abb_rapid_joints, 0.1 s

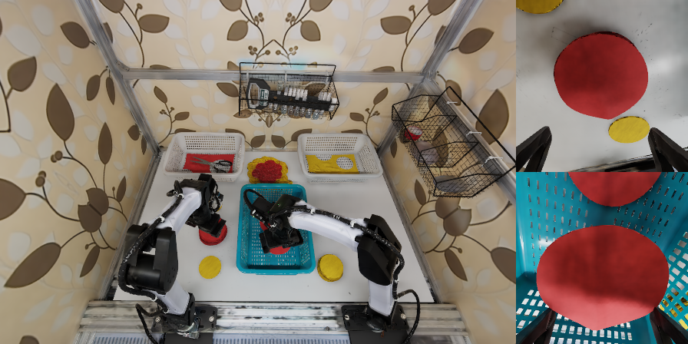R joints 54 114 92 -71 -1 41, 205 -8 89, -6 -3 -100, 24 -97 2, 88. L joints -10 95 69 -67 -1 14, 274 259 85, -5 2 -100, -42 -91 0, 92. Camera -99 76 900, 62 -1 -79, -1 -100 0
T_ROB_R: MoveAbsJ [54.2,113.7,91.6,-71.1,-1.4,41.0], vmax, fine, tool0;
T_ROB_R: g_MoveTo 87.9;
T_ROB_L: MoveAbsJ [-9.5,95.3,68.6,-66.9,-1.1,14.3], vmax, fine, tool0;
T_ROB_L: g_MoveTo 92.2;

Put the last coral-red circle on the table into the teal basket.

T_ROB_R: MoveAbsJ [55.4,115.9,88.4,-64.8,-1.6,42.9], vmax, fine, tool0;
T_ROB_R: g_MoveTo 84.1;
T_ROB_L: g_MoveTo 93.0;
